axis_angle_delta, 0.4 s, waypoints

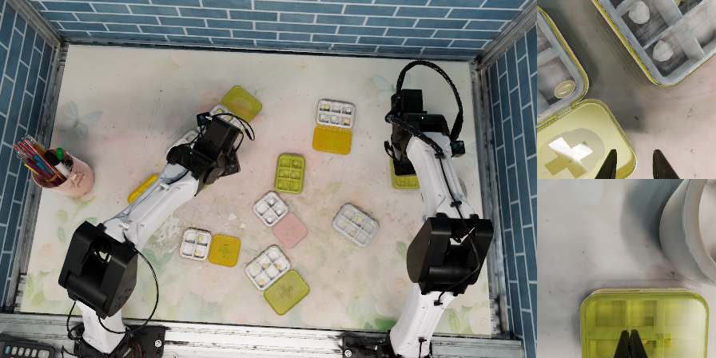R 445 -360 38, 0 -35 -94, -100 -6 2, 1. L 429 98 30, 32 -7 -94, 25 -96 15, 26. Camera 174 -27 948, 23 1 -97, 5 -100 0

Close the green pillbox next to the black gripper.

right position: 0.1 0.0 1.3; rotation: 0.38 -0.91 0.18 1.4
left position: 0.2 -0.1 0.2; rotation: 0.53 -0.51 -0.68 0.9; gripper: 2.7
